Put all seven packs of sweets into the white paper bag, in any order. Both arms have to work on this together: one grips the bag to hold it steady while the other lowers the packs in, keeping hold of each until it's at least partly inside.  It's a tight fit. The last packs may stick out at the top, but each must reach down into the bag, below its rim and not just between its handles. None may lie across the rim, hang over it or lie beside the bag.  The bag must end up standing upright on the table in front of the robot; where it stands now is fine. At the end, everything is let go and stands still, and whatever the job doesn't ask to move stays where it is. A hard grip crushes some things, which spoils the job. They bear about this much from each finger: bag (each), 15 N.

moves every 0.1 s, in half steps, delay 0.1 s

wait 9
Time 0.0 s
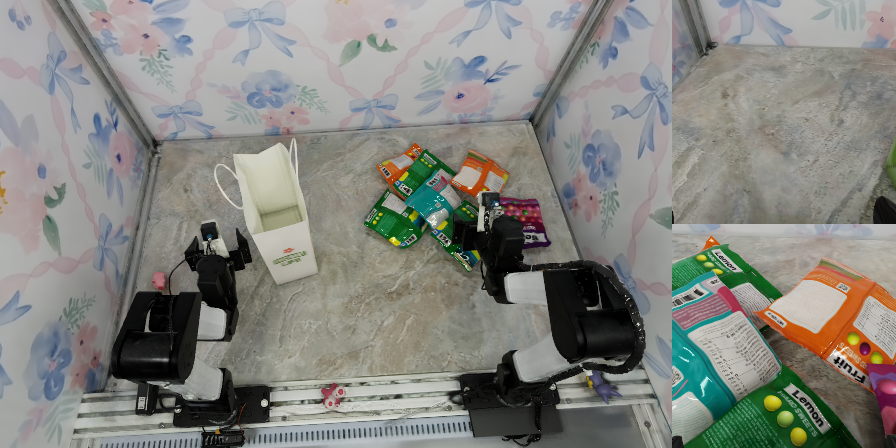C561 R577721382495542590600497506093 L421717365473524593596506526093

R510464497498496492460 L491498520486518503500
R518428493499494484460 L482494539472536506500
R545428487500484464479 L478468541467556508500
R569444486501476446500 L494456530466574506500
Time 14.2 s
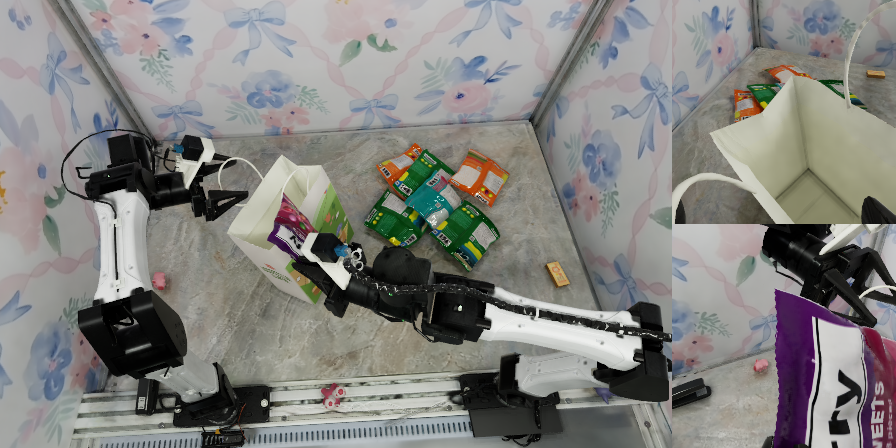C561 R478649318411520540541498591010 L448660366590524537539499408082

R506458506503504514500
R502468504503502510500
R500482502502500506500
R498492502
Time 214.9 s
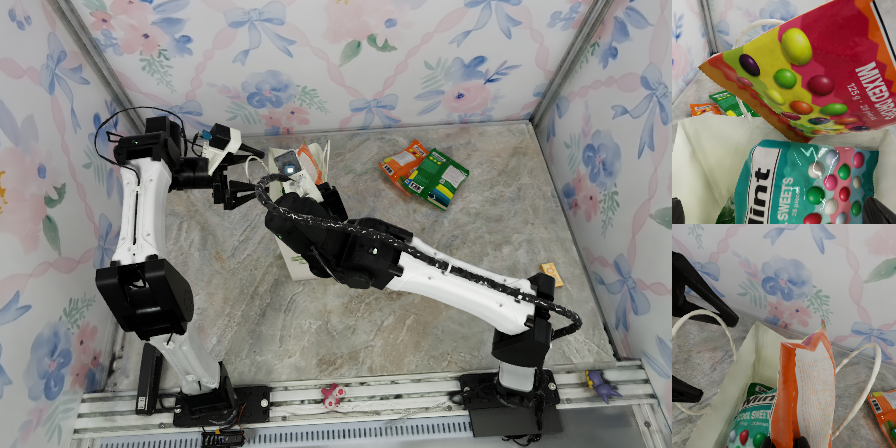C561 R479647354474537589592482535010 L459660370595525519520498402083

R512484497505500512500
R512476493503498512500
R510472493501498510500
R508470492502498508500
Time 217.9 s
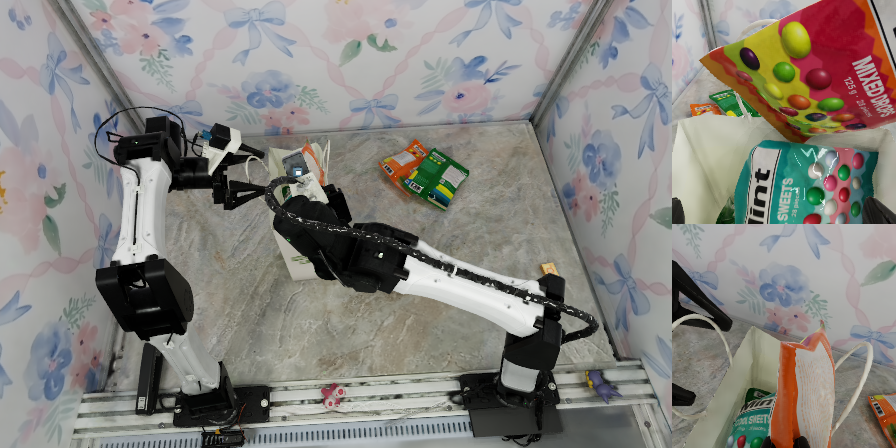C561 R480646354473533590593486533010 L459660370595524519520498402083

R506482498497498516500
R508478498497498520500
R510478499497498522500
R510472499496496528500
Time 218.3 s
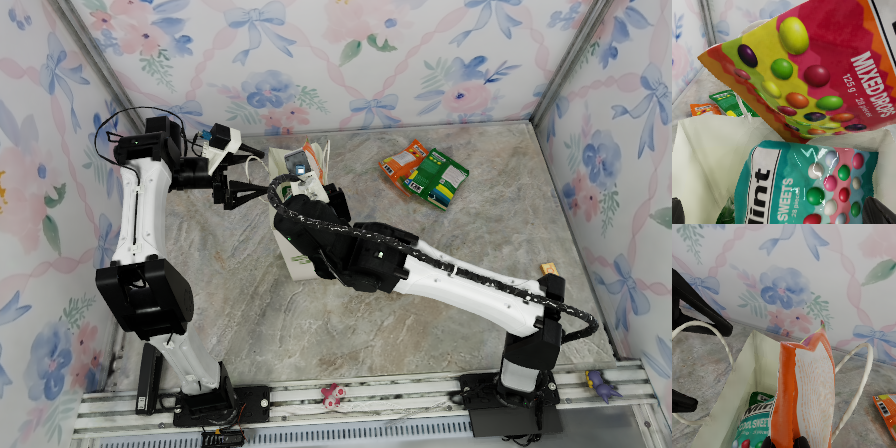C561 R480646354472532590594490532010 L459660370595524519520498402083

R510468497496496532500
R508462494496494536500
R502460492496492540500
R495462490496492540500
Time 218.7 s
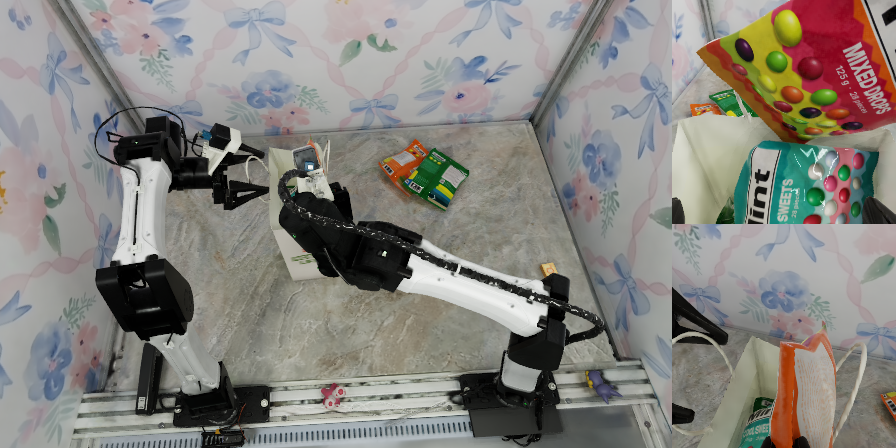C561 R482645355472531591595498530010 L459660370595524519520498402083

R487464489498490538500
R483466487498490534500
R481470487496488528500
R477472485497488524500
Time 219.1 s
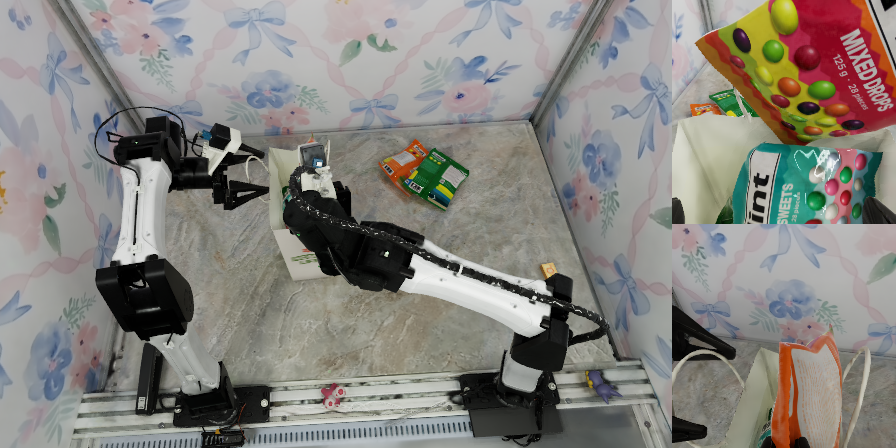C561 R481643356470528591595508529010 L459660370595524519520498402083

R475476487497488522500
R477476487497488520500
R473476488499490518500
R469478488499488516500
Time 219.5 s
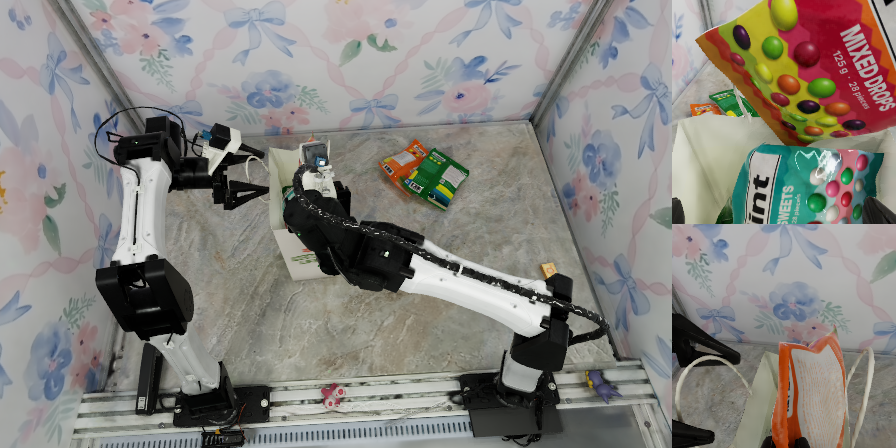C561 R481643356469527591595512528010 L459660370595524519520498402083

R463480486499488514500
R465484486499488514500
R465486484497488512500
R467488484497490512500
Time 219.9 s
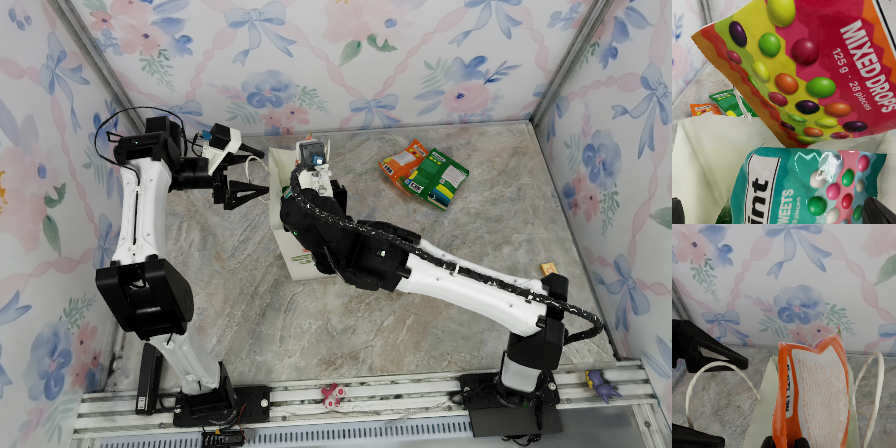C561 R479642356469526591595514529010 L459660370595524519520498402083

R469488484497490510500
R475492485498490508500
R479492485498490508500
R481492485498490508500
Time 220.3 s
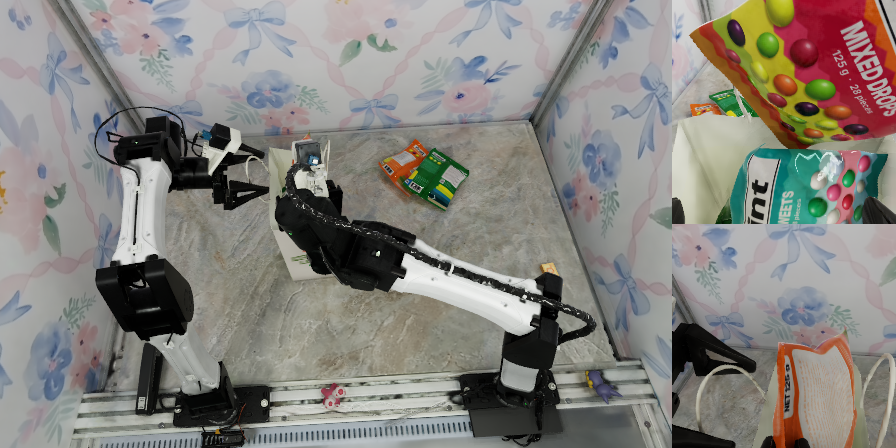C561 R477641356468526591595515529010 L459660370595524519520498402083

R481492485498490508500
R481492485498490508500
R483492487498490508500
R483494489498490506500
R486494491498492506500
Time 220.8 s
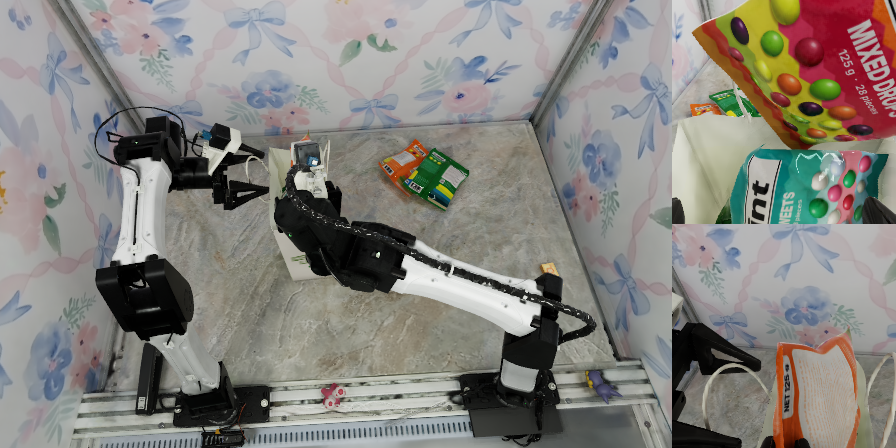C561 R476641355467526591594516530011 L459660370595524519520498402083

R490494495500494504500
R494498498
hold
hold
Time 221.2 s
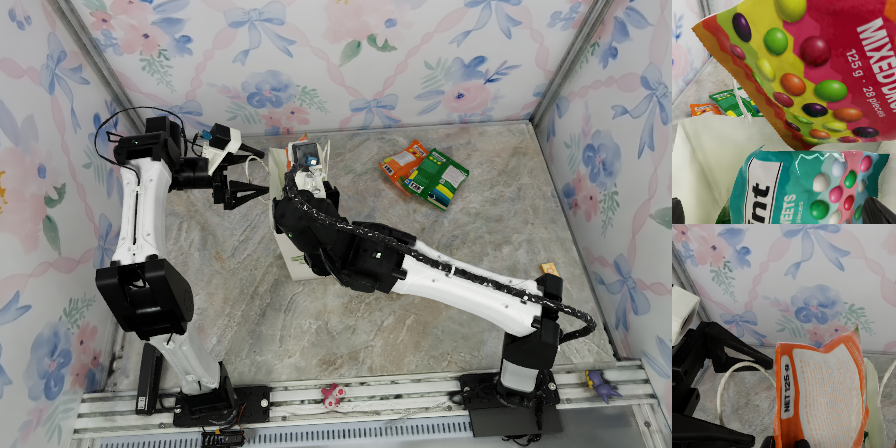C561 R475640354463526589593519533011 L459660370595524519520498402083

hold
R504502502
R506504502
R506504502
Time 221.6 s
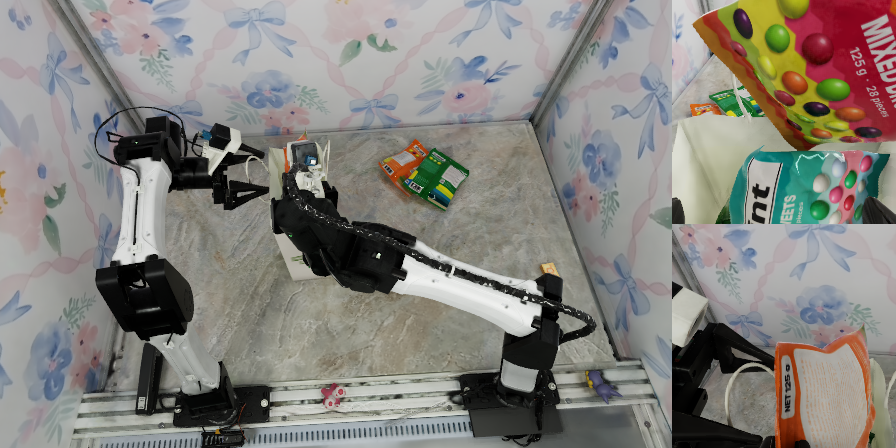C561 R474640354462525589592520534011 L459660370595524519520498402083

R506504502
R506504502
R506504502
R506504502
R506504502
R506502502
R504500502
R504496500
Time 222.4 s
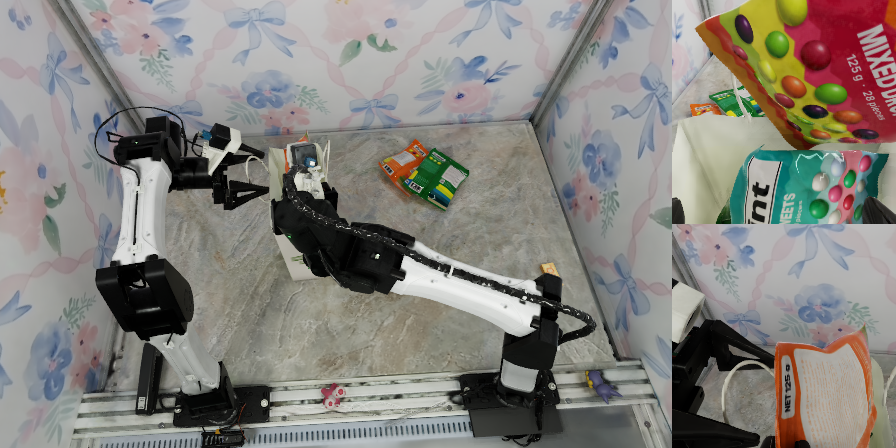C561 R474641354463526589592519533011 L459660370595524519520498402083

R504496500
R502492498500498506500
R498488496501494510500
R498484496501490516500
R498476494503486522500
R498468492502484528500
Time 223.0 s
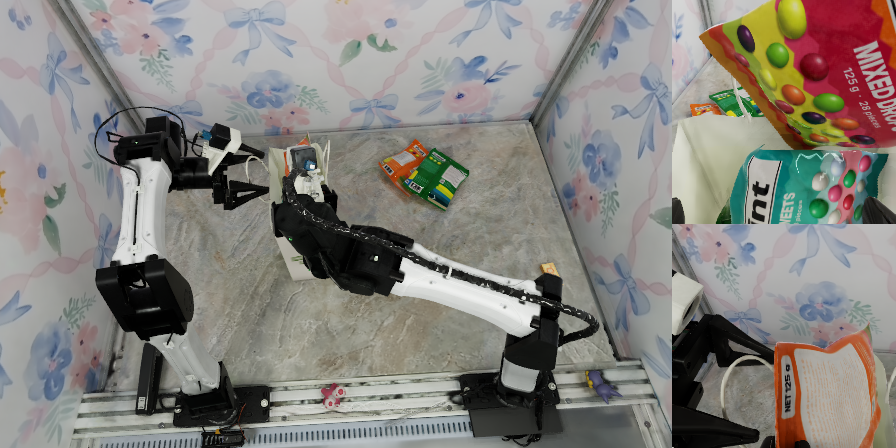C561 R474643353461525589592519535011 L459660370595524519520498402083

R496464492502482530500
R494466494500482532500
R492468494500480534500
R492468494500482532500
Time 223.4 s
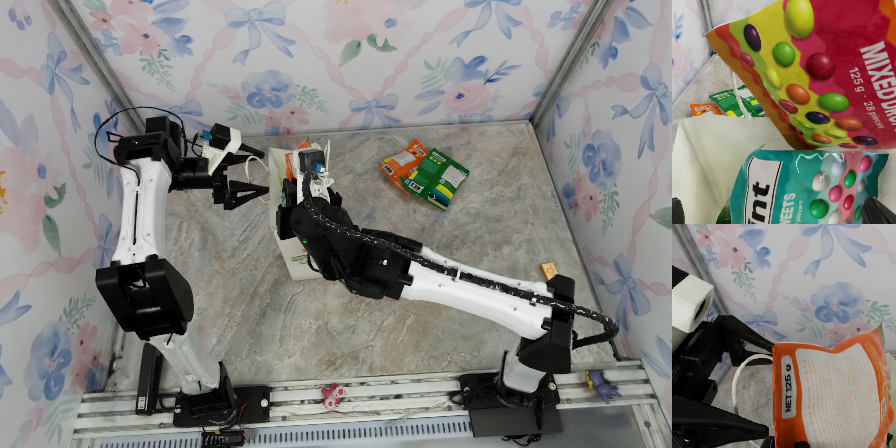C561 R474643353455522586588526540011 L459660370595524519520498402083

R492470494500484530500
R492468494501488524500
R494466494501490520500
R498466496501492518500
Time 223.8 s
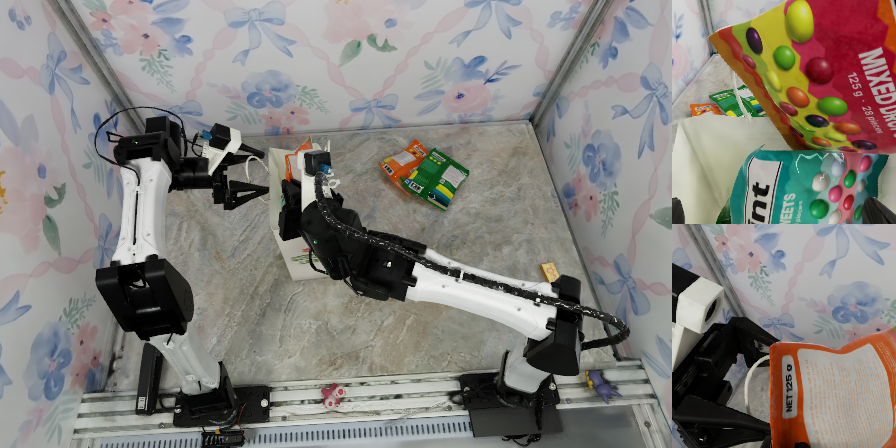C561 R473643352449519584584532544011 L459660370595524519520498402083

R500468496501494516500
R502470496499496514500
R502470496499496512500
R504474498501498510500
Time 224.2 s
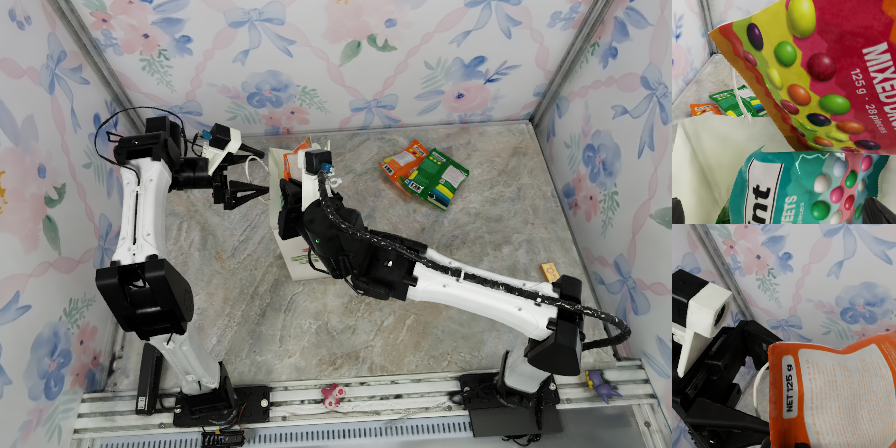C561 R473642352447517583582535545010 L459660370595524519520498402083

R502480498502498508500
R502484500
R502492500
hold
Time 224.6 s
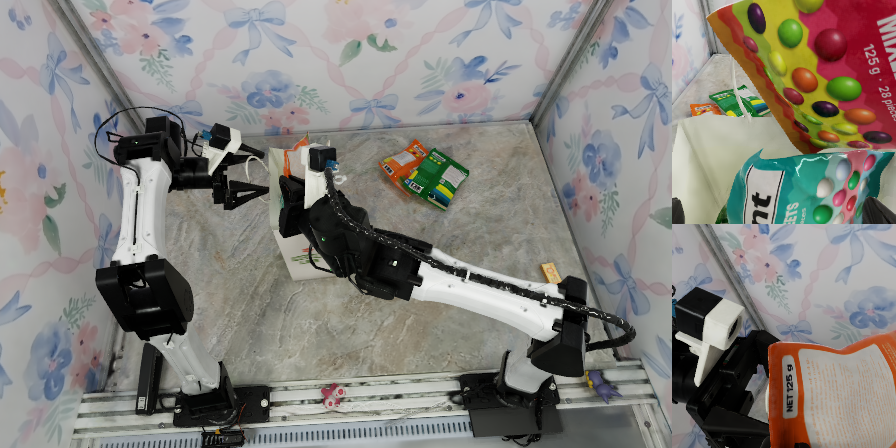C561 R473639352445514582579539547010 L459660370595524519520498402083

R500506502
R500508502
R500508504
R500508504
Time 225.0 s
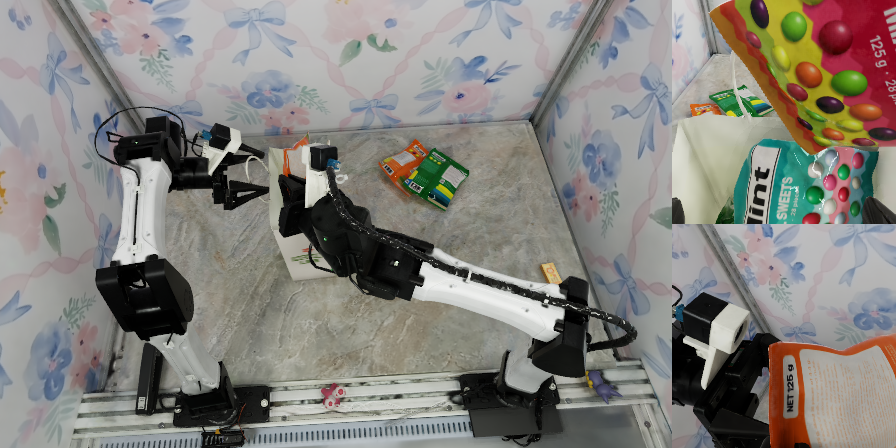C561 R473638351444513582579540547010 L459660370595524519520498402083

R502508504
R500508504
R500508504
R500508504
R500508504
R500508504
R500508502
R500506502
R500506502
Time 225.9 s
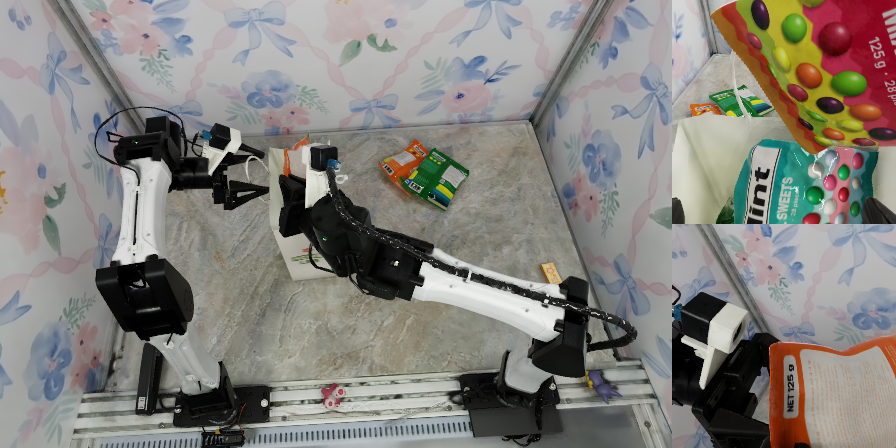C561 R473638351444514582579540547010 L459660370595524519520498402083

R498504502
R498504502
hold
R493498516500492504500
R488494529501484510500
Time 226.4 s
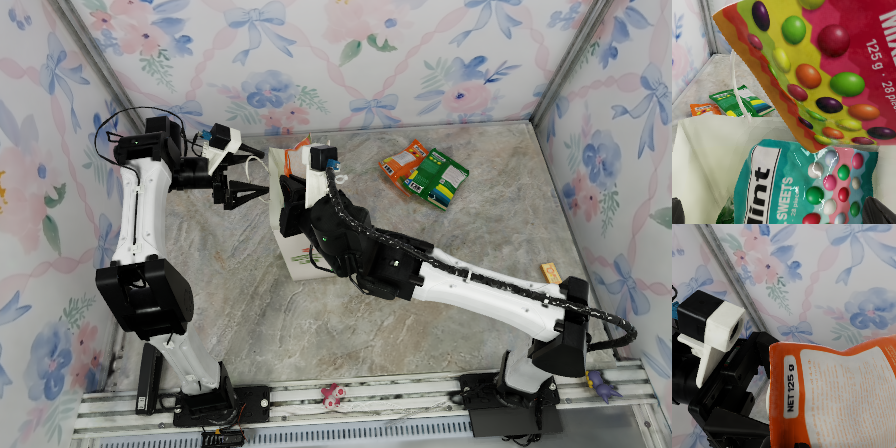C561 R473639352445514582579539547010 L459660370595524519520498402083

R482490541503476516500
R474486539505470522500
R464496530505468522500
R461510522505468520500
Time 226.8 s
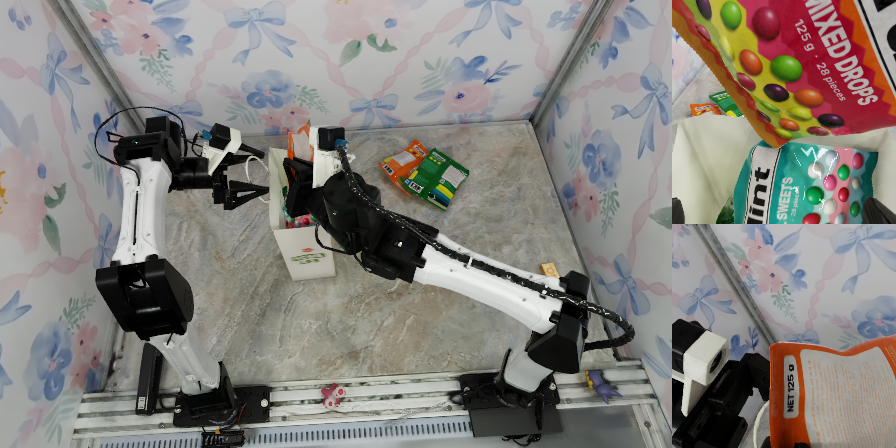C561 R474637360440510579574543551010 L459660370595524519520498402083

R459534516503472518500
R463548512503476516500
R468554500503482516500
R472552492503486518500
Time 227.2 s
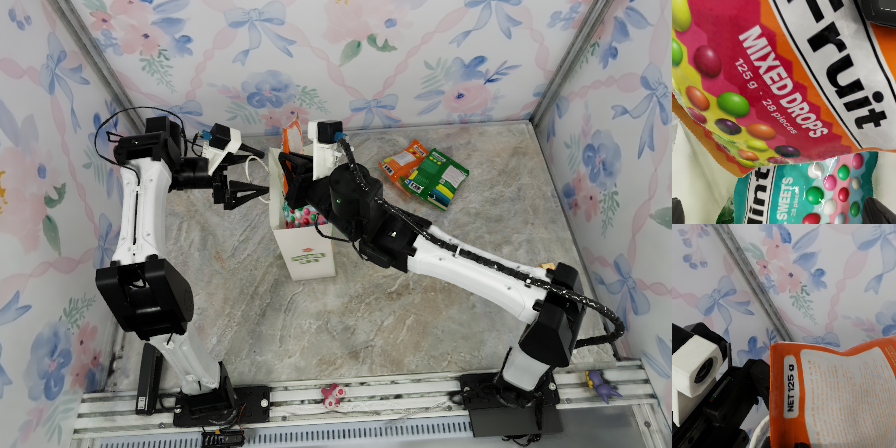C561 R471642365433506574568546557010 L459660370595524519520498402083

R479544487503488520500
R481538485503490520500
R483536483503492520500
R483536483501492520500
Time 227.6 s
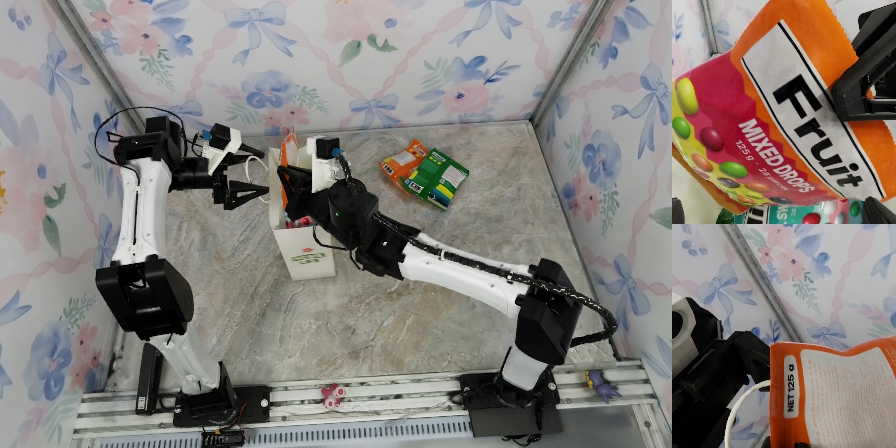C561 R469652365431504572565548559010 L459660370595524519520498402083

R485532483501494518500
R487526483501494516500
R489516483501494512500
R491514483500494508500
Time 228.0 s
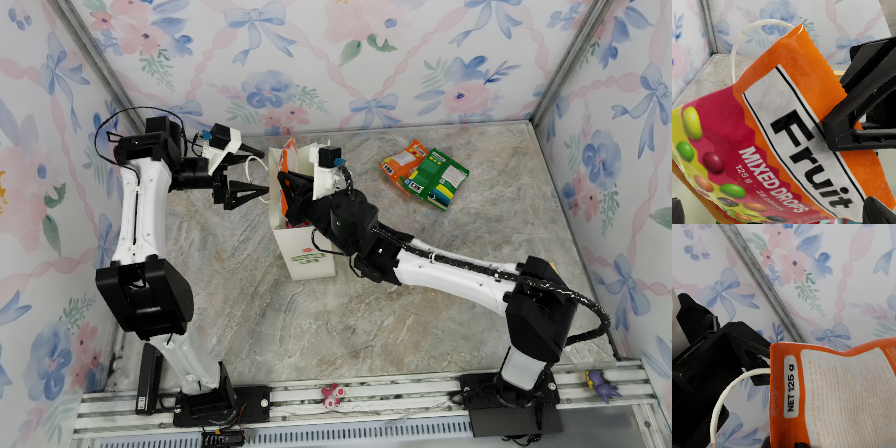C561 R468656366431500572562551560010 L459660370595524519520498402083

R491512483500494506500
R491512483498494506500
R491512483498494506500
R491512483498494506500
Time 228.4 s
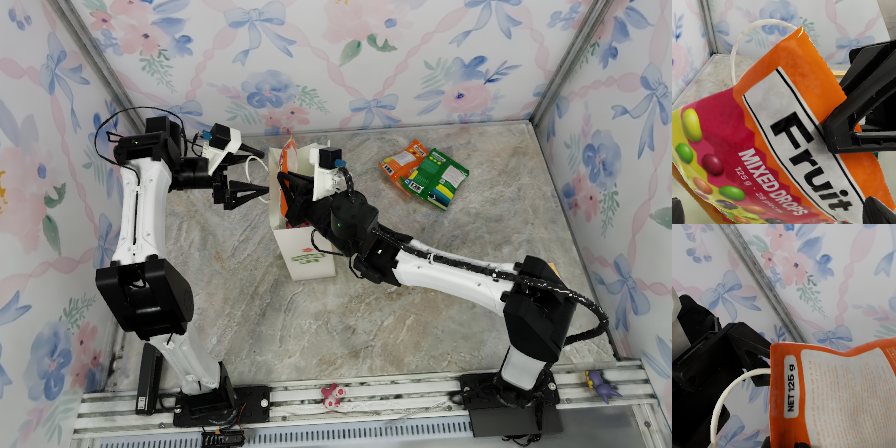C561 R468656366431499572561552560010 L459660370595524519520498402083

R491512485498494504500
R495508490
R496506496
R498504498
